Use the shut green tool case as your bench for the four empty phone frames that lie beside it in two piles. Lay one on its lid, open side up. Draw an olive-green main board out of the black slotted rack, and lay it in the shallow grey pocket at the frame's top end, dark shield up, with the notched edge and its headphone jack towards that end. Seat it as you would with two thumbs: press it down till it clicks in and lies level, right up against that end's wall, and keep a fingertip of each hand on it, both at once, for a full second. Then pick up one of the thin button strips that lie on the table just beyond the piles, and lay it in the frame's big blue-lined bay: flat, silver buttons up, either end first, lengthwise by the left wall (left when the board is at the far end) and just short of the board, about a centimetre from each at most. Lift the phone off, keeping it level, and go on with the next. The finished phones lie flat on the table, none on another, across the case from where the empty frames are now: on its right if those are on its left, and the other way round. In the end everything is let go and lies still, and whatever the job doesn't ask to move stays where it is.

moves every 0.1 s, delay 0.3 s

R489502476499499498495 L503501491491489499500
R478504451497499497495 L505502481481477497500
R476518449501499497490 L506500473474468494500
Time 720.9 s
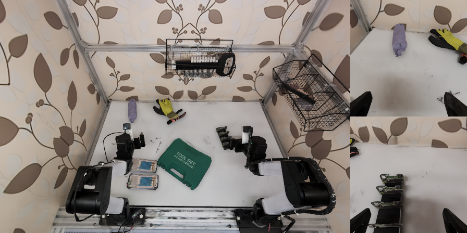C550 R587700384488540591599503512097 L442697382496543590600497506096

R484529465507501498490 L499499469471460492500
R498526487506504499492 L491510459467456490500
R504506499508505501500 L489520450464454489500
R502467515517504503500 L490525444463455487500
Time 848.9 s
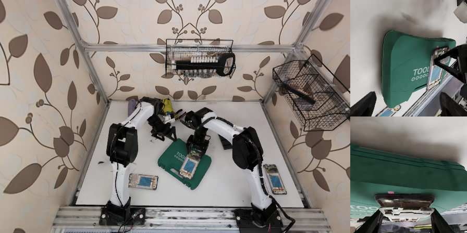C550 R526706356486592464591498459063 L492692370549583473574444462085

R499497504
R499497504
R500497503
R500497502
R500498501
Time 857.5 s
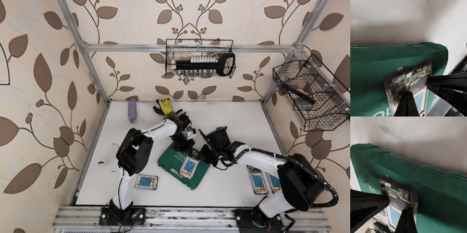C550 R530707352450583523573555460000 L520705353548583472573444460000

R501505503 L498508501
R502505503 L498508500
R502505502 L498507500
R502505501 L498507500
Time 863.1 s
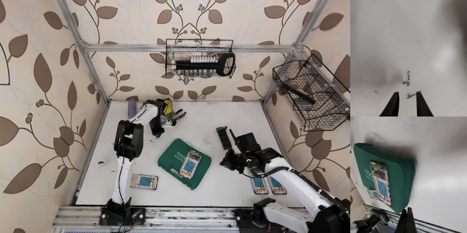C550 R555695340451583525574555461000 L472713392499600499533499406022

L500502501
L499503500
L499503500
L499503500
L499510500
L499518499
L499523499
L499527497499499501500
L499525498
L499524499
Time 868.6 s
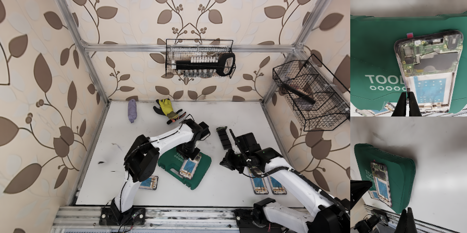C550 R555695340450583525573555461000 L513703347494600495581502441003

L505492508505496494500
L504492507504497495500
L504492506504498495500
L504491507503498496500
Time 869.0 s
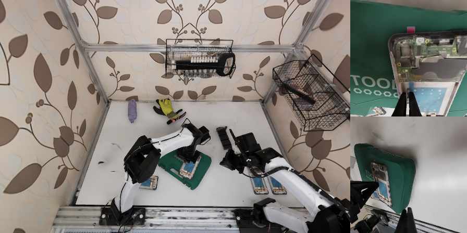C550 R555695340450583525573555461000 L514706345495600495587502450003

L504491507503499496500
L504491506503499496500
L504491506503499496500
L503492506503499496500
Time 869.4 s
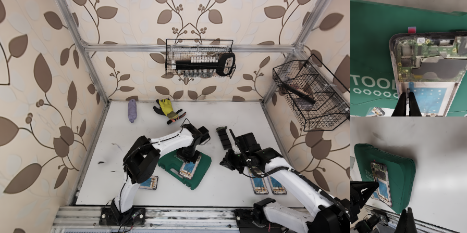C550 R555695340450583525573555461000 L514706345496600496587502451003

L503492505503499497500
L501492502
L499492500
L498492499
L498493498
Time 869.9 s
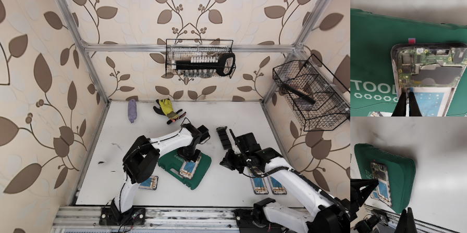C550 R555695340450583525573555461000 L515707347499600498588500452003

L498495498
L497497498
L498499498
L498500498
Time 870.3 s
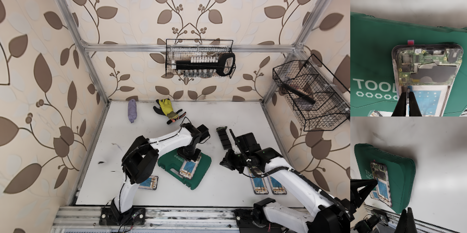C550 R555695340450583525573555461000 L516705347500600499588499452003

hold
hold
hold
hold
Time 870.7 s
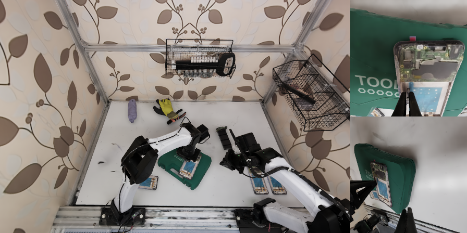C550 R555695340450583525573555461000 L515705347499600499588500452003

R500500499500500500505 L502501501500498499500
L502502501500496499500
L503502501500497499500
L503502501
L503502501500499499514
L502502501500499499507
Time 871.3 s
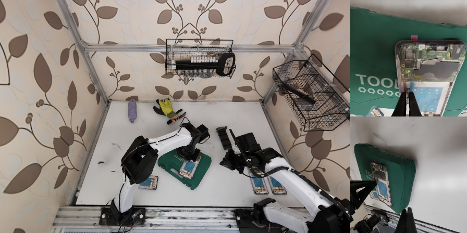C550 R555695340450583525573555461000 L515705347499600499589500454003

L503502501
L503502501
L502502500
L502502500
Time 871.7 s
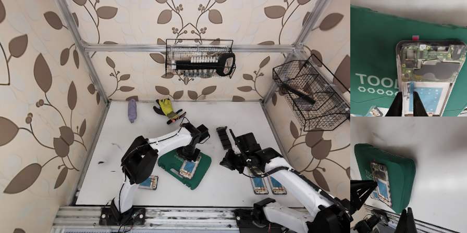C550 R555695340450583525573555461000 L515705347499600499589500455012

L501502500
L500502499
L500502499
L498489498499498501500
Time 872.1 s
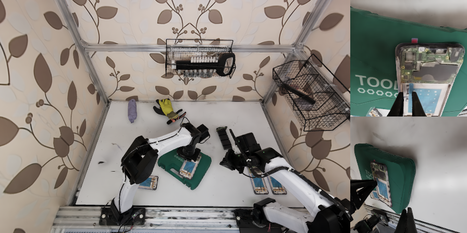C550 R555695340450583525573555461000 L515705347500600500589500455010

L495476497499497501500
L480475492499482501512
L466478487500469500512
R484502503496500492521 L452486481499457500518
R469502507492500486521 L448492480500451500511
R455502512490500480535 L452497483501449500517
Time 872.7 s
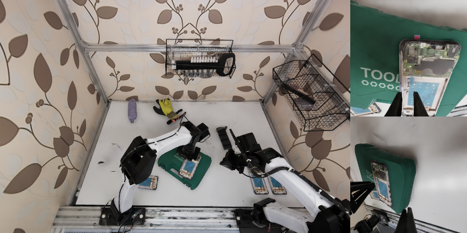C550 R555694340450583525573556461000 L514701346500600499593500462018

R456504515489503478522 L456499485501449500512
R462505514489506475532 L456499486502448500518
R465508512488507474522 L455499486502448499512
R467509509487506472533 L454500485502448500518
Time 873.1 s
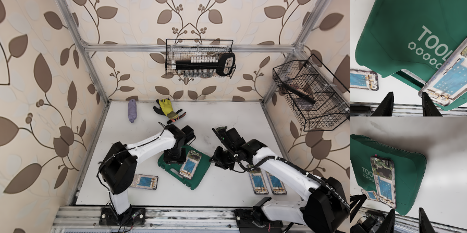C550 R543694342460590517581543461036 L498699339499600497600501507040

R468510506487505471522 L454500484501448500512
R481516501488504475518 L454501484501448500518
R494521496490504479508 L453502483500448501512
R511526491492504484505 L452503482500449501517
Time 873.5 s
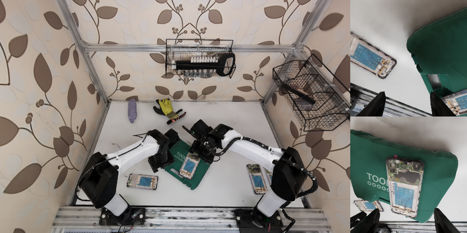C550 R525694349480598508588522457078 L484699334501600499583500555062

R514526492494503488500 L452505481499449501511
R512520495497502491500 L460521482498459502511
R510517495497501492500 L469535483497468502505
R509515496497500493500 L483543489497481502500
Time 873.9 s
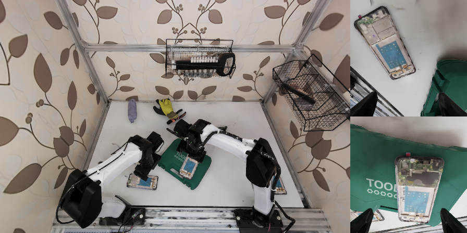C550 R519699350494600502589507454091 L469699331503600502544497590084

R508514496497500494500 L493542498500490501500
R508513496497500494500 L499531506502495500500
R507513496497500494500 L500524507502498500500
R507512496497500495500 L500513507
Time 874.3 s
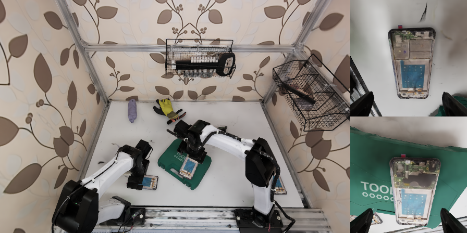C550 R520700350495600501588505453091 L460710325501600498514502599091

R506508496498500496500 L499507504
R505503496 L498504501
R502500498 L496504498
L496504496498499502500
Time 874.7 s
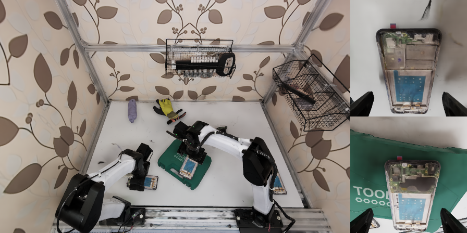C550 R521703349499600500588501453091 L461716327502600501512499599091

L496503495498499502500
L497502497
L497501498
L498500498
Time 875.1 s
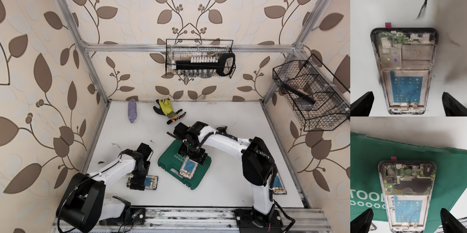C550 R522703349500600499588499453091 L461717328503600501511499599091

L498500499
L498500499
hold
hold
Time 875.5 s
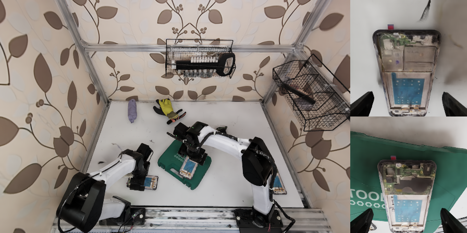C550 R521704348501600499588499453091 L460717327502600501511499599091

hold
hold
hold
hold
hold
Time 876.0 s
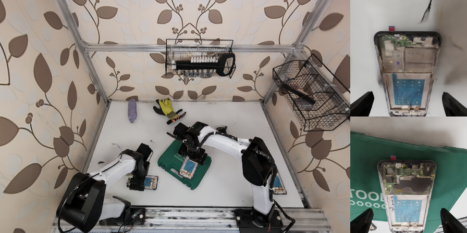C550 R522704348501600499588499453091 L460717327501600500511499599091

R500502500 L500503500
R500505500 L500507500
R499508499 L500510500
R496509501 L501511503
R495509502 L502507506
R494509503 L503503508503501499500
R494507504 L503501508503501499500
